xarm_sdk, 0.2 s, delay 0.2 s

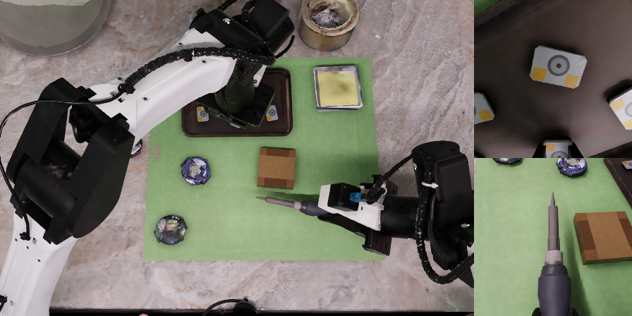R 193 -120 42, 20 79 -57, 98 -19 9, 18. L 352 10 20, 4 -5 -100, -42 -91 3, 17. Camera 0 5 859, 32 1 -95, 0 -100 -1
right.set_servo_cartesian([193.1, -120.2, 42.2, 171.2, -54.5, 86.3])
right.set_gripper_position(159)
left.set_servo_cartesian([352.5, 10.1, 19.7, 178.2, -3.4, -24.8])
left.set_gripper_position(155)

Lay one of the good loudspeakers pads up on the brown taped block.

right.set_servo_cartesian([234.0, -146.0, 78.5, 189.5, -55.6, 64.6])
right.set_gripper_position(0)
left.set_servo_cartesian([355.6, -7.4, 93.6, 164.0, -14.6, -20.8])
left.set_gripper_position(91)
